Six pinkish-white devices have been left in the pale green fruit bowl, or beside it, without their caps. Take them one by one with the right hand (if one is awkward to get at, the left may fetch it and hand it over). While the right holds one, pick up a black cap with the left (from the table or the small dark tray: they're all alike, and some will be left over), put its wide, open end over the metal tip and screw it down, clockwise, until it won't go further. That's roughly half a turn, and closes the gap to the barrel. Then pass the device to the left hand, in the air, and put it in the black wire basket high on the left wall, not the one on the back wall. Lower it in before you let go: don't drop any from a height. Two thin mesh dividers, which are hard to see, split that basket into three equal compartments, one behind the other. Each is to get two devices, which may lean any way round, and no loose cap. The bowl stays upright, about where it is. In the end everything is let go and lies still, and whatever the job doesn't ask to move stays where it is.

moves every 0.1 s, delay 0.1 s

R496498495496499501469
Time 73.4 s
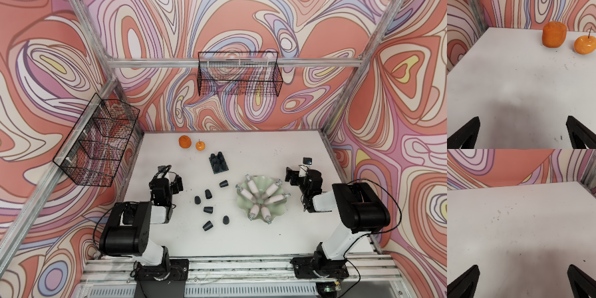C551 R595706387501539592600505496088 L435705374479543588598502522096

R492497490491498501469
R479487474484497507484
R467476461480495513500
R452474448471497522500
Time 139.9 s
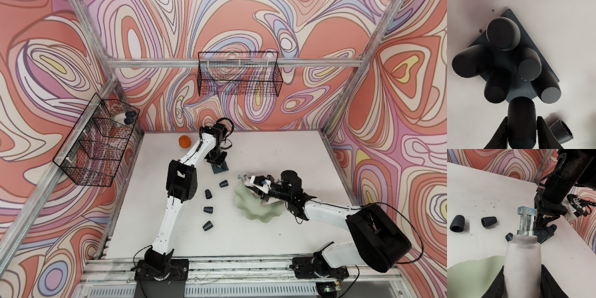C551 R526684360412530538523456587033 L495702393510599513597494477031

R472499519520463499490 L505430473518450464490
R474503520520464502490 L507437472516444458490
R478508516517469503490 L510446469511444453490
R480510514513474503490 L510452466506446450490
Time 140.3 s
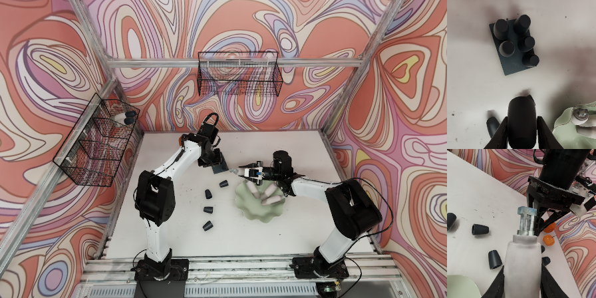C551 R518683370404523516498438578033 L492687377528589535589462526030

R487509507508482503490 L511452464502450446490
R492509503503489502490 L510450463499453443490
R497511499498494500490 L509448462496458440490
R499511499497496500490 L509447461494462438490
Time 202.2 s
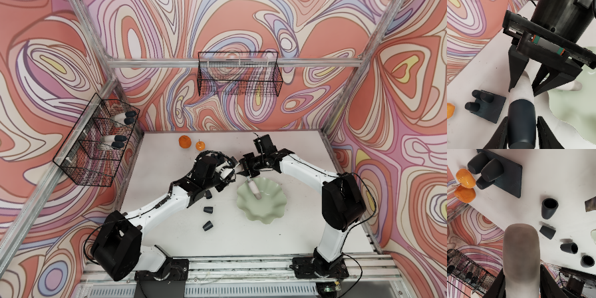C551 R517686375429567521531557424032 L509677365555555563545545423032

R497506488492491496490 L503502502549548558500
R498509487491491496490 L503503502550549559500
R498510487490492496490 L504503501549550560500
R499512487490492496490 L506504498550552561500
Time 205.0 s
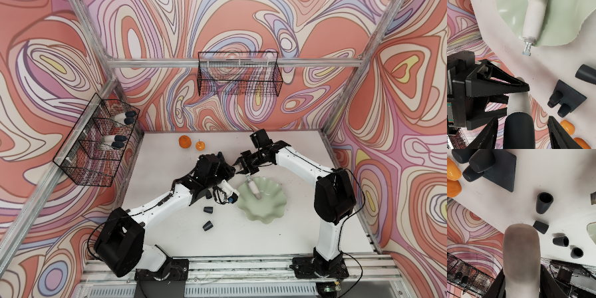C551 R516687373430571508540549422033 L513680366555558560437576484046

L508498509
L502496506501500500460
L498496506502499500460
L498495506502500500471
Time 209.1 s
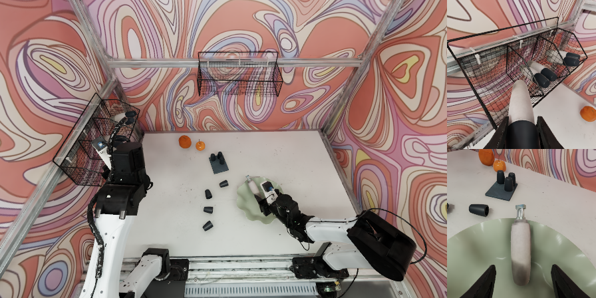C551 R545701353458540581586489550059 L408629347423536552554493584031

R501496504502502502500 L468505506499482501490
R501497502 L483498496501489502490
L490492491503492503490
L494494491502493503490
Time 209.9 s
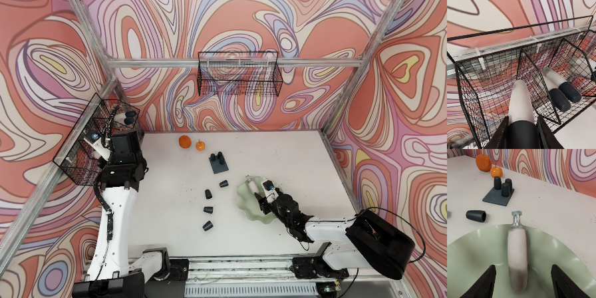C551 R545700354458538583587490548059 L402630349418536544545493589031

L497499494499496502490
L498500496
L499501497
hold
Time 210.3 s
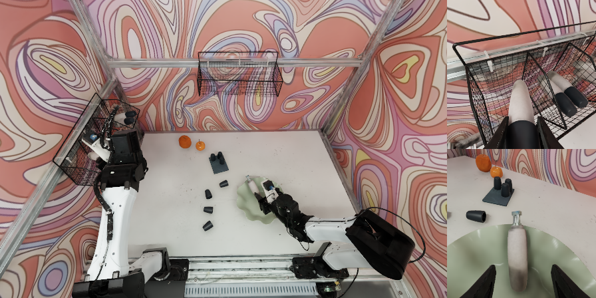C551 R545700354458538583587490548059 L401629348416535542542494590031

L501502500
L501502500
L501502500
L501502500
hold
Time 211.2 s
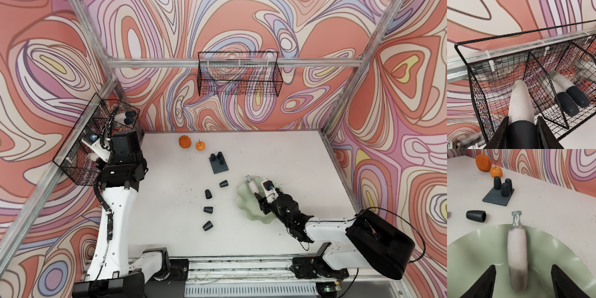C551 R545700354458538582587490548059 L401629347416535541542495591031

R494512509497500495490 L489511507500491497490
R491520514495500493494 L482520515499487495490
R489523517494500492500 L477526518498484494490
R491514515497500495500 L480529517497486492490
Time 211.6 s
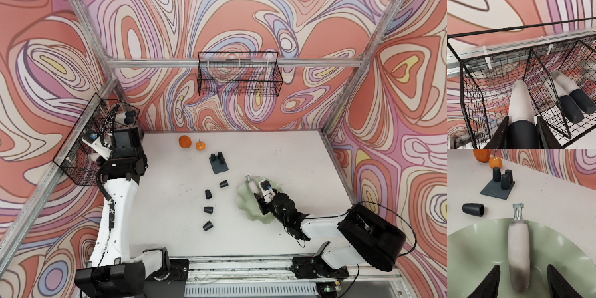C551 R544706356461545580586488549050 L398635352414539533533495594031

R494505511499500497500 L485529514498489491490
R495508510499500497500 L489522508498492492490
R494512513498500496500 L490519505499494492490
R493519514496500494500 L493512503499496495490
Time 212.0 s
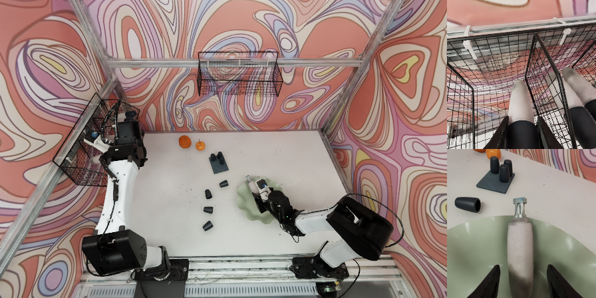C551 R542710358463549579586487549050 L393642356414546522523496597031

R493519515496500495500 L496508502499498497490
R494513511497500496500 L499503500500500499515
R496510507498500496500 L499500499500500500515
R498505504 L499500499500500500513
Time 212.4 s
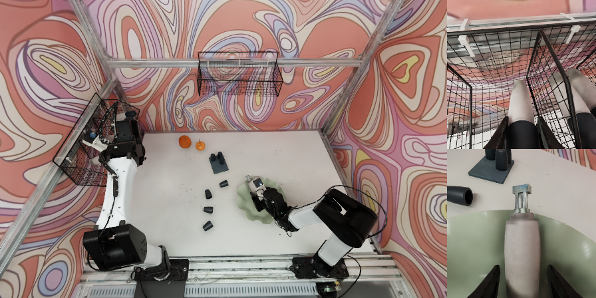C551 R541715361465553578586486549050 L392643356414547521521495598044

R498504503
R498504503 L506493497500506503500
R498504503 L512485495501512505500
R499504503 L526478483501520509500
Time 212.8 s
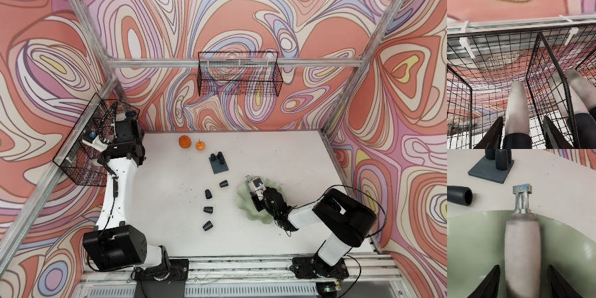C551 R541715361465553578586486549050 L393641355414545524524494597044

R499504503 L537474476501525511500
R500504502 L553480469499533510500
R501503501 L561486466498537509500
R501502501 L573502484496544505500
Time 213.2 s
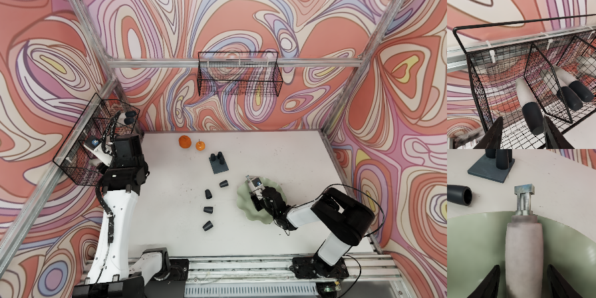C551 R541716362466554577586484549050 L410630341423532555555491583044

L580515502494548502500
L579536534488542498510
L577554559482535495510
L573553567482529494506
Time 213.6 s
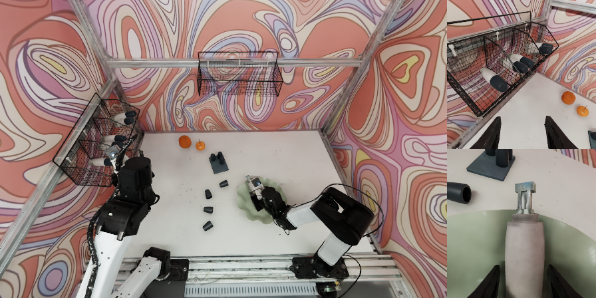C551 R541716362466554577586484549050 L430633346448535578582493557054

L572546565485526492500
L571540557487524491500
L570534552489522489500
L569531551489520489500
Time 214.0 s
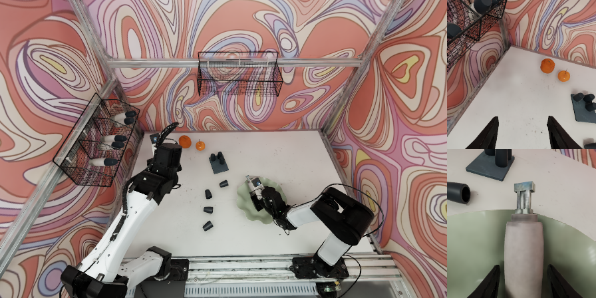C551 R541716362466554577586484549050 L452652367470556577593501536054

L569537551487519489500
L568544547483518490500
L567548542481517490500
L567548539479516490500
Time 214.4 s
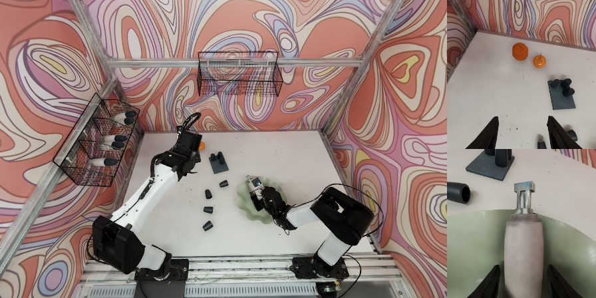C551 R541716362466554577586484549050 L468664382483569570597500523054

L566549536478515490500
L564550533476514491500
L562553529474513491500
L557556529475510493500
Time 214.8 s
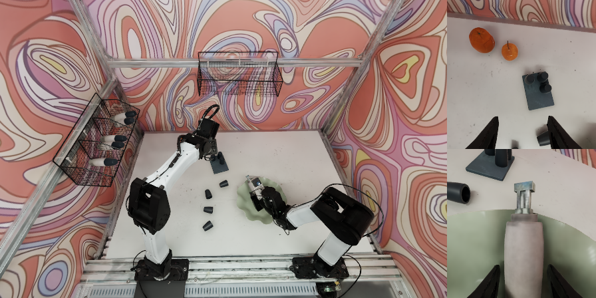C551 R541716362466554577586484549050 L487677398497582557599496512054

L551559528475509495500
L537565518478506498500
L525569508481504500500
L512559490483503502500
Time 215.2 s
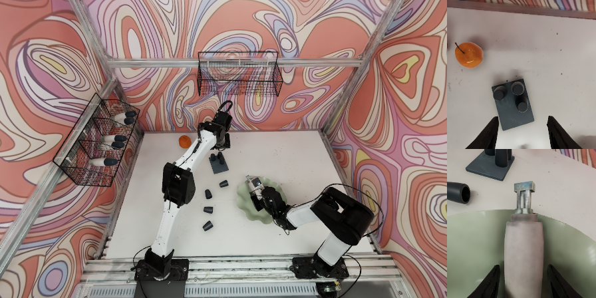C551 R541716362466554577586484549050 L499697411501591541600495508054

L507542485486502502500
L506523485490502500500
L507513488494502499500
L508512490495502499500
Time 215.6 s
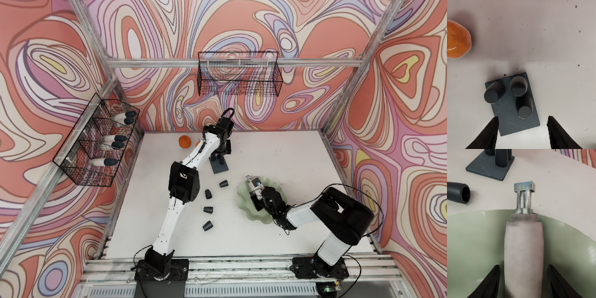C551 R541716362466554577586484549050 L499702410500593536600497507054

L507512491495502499500
L507512491495502499500
L507512491495502499500
L506511491495501499500
L504511492495501500500
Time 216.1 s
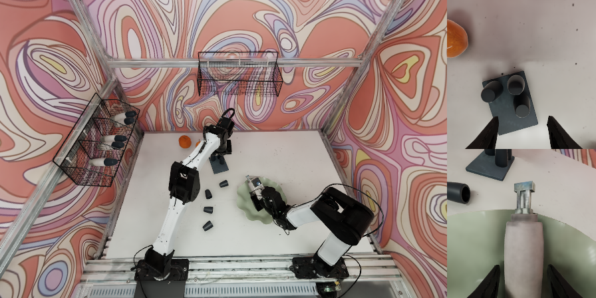C551 R541716362466554577586484549050 L501702409501593536600496506054

L500511494496500500500
L498509497
L498504499
hold
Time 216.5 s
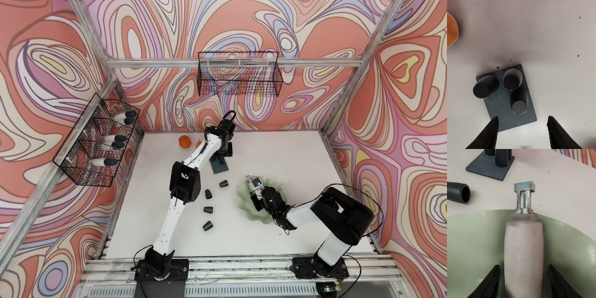C551 R541716362466554577586484549050 L501705407502595532600496506054

L499499502
L499499502
L499499502
L499498502
L499498502
L500498502
L500498501
L500498501
L500498501
R500500500500500501460 L500506503500501501500
R500500500500500501460 L499514504499502502500
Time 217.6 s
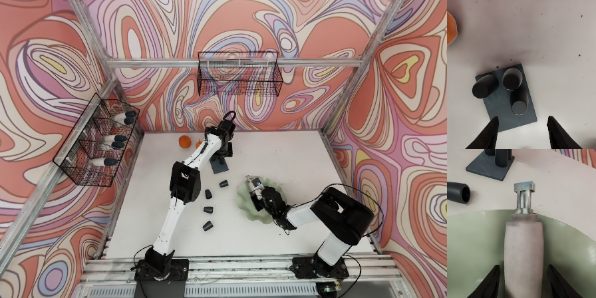C551 R541716362466554577586484549033 L501706407501595531600496506054

R500500500500500500468 L499524504497502503500
R500500499500500500468 L499531502496502503500
R500500499500500500468 L499529501496502503500
L499524500496502503500
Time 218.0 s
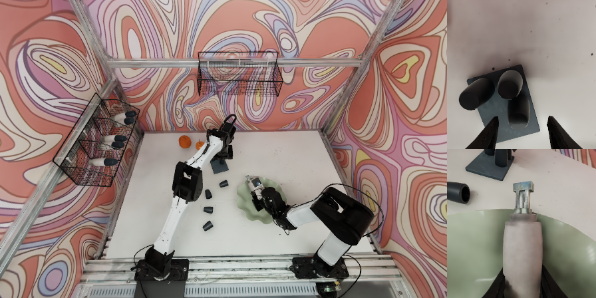C551 R541716362466554577586484549033 L501714407499596527600499506054

R501494496501500503490 L500513502498502502500
R501489493502500505490 L500505502
R503482488504499507490 L498498498500501501460
R505474485505499508490 L497495496500501501460
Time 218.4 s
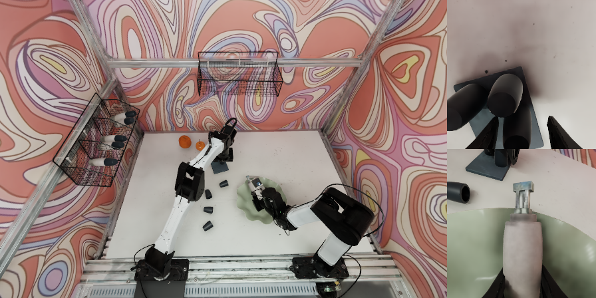C551 R542716361466554577586484549033 L502718408499597526600500506035

R502471481506493506490 L497496496499501501466
R499471479505488504490 L498493497500501500471
R487466485507477498490 L499480499503501499471
R476462493509468493490 L500468500506501498471
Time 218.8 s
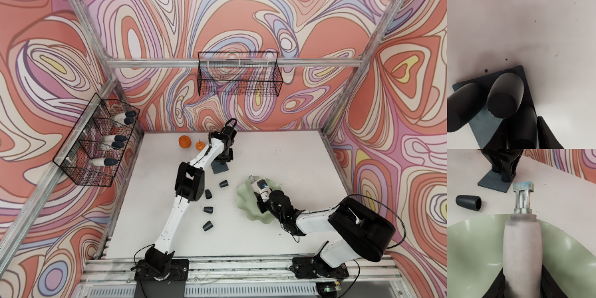C551 R542706356457546578582485555033 L502719408498597525600500506031

R471472502509462489490 L501448504511499494490
R468483507508459486490 L503429508515497491490
R468490506509457486490 L507412504521488483490
R468494503510456487490 L510406497524480476490
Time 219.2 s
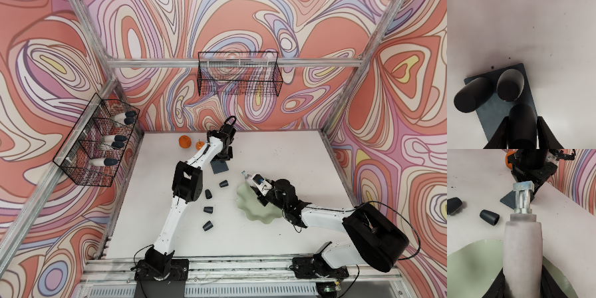C551 R535697362439545566559470575033 L502708408502594533599495509031

R469491502512456491490 L505416470521469467490
R469486503515456495490 L503424456520460459490
R470484503516456498490 L502435441516458455490
R471484502517457500490 L504438440514458452490
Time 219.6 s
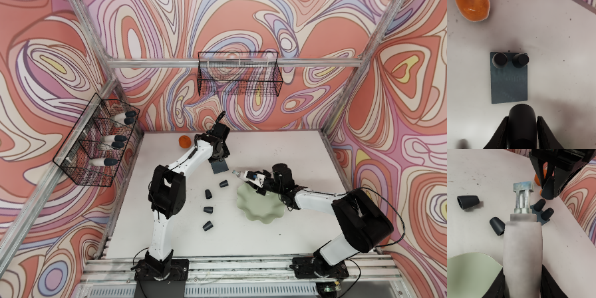C551 R528694369422543546526456586033 L498690390512588547586467540031

R474485501517459503490 L502442441511460449490
R477486500516462505490 L499446439508461448490
R481489499514468506490 L499448439505465446490
R485490499511473506490 L500448438503469445490
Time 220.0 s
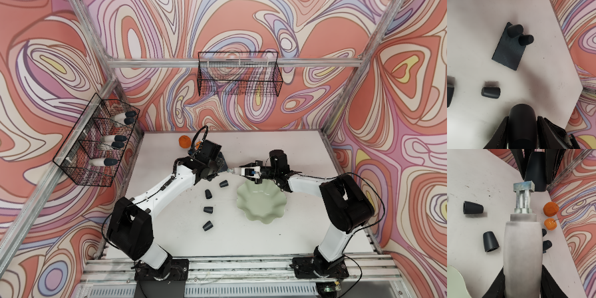C551 R521690375410535525499440580033 L496677367526575561542434562031

R489491496507481505490 L504454451504478451490
R492492496504487503490 L508461463505486458490
R496495492501491502490 L510488487501491474490
R498497492499493502490 L510511504497494487490
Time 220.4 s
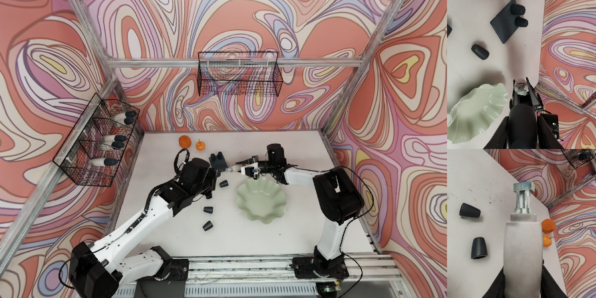C551 R518688377406530518492432573033 L496666353541559570501423564031

R499500491497494501490 L508513509497497494490
R499501491496495501490 L506508506500499496490
R499500492496496501490 L504497502503500496490
R499500492495496501490 L504493501504501496490
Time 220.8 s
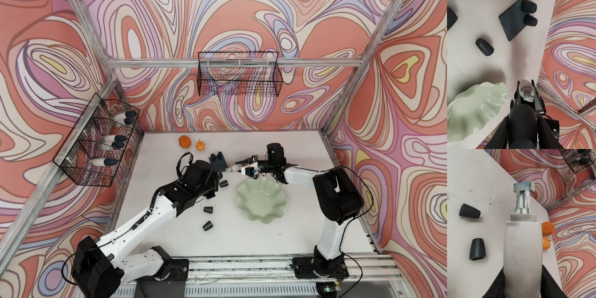C551 R518688376406530516491432573032 L498671355540562568497427568031

R500500494496497501490 L503494501504501497490
R500500496497498501490 L502494501503501497490
R500500497 L502495500503501497490
L501494500502501498490
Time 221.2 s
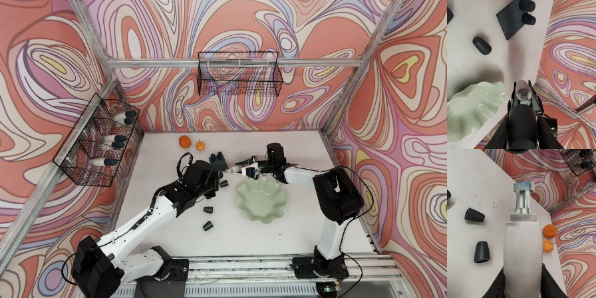C551 R518688375405529513489434574032 L498671355541560569496426567031

L501495499
L501496500
L500498500
hold
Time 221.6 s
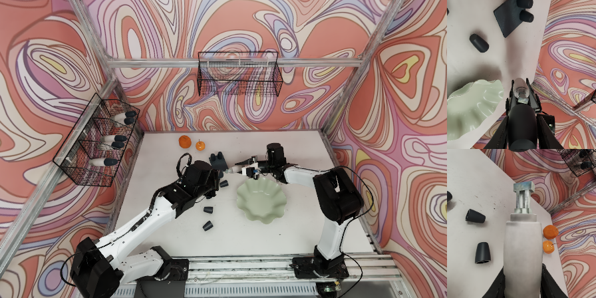C551 R518688375405529512490434575032 L499670355542559569495426567031

hold
L507495505501501500505
L514491511
L518497518499501501500
